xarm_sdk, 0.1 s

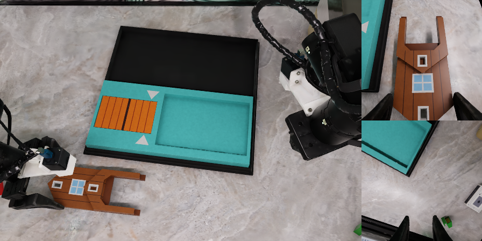R 253 -199 191, 23 9 -97, 39 -92 1, 30. L 226 217 56, -5 -66 -75, -100 9 -1, 79. Camera -24 -11 731, 50 1 -87, 1 -100 -1
right.set_servo_cartesian([253.1, -198.8, 191.1, 179.5, -14.5, 23.0])
right.set_gripper_position(272)
left.set_servo_cartesian([225.6, 217.5, 56.4, -179.0, -41.1, -96.0])
left.set_gripper_position(723)

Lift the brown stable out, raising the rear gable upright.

right.set_servo_cartesian([252.9, -198.9, 190.8, 179.5, -14.4, 23.0])
right.set_gripper_position(278)
left.set_servo_cartesian([234.9, 219.3, 64.5, -179.6, -28.0, -97.2])
left.set_gripper_position(341)
